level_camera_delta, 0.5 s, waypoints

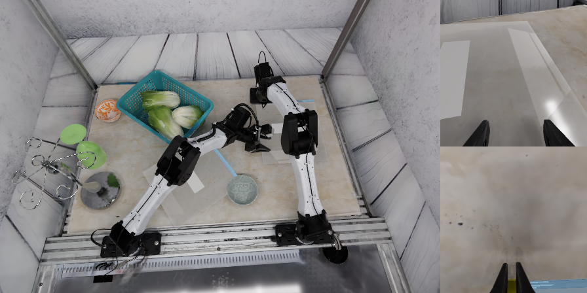R 179 875 703, -1 90 44, 100 1 1, 10. L 203 888 477, 90 43 -10, -13 4 -99, 51. Camera 912, 0 89 46, 100 0 0

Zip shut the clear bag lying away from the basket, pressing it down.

R469513500500505497490 L492529492493499507499
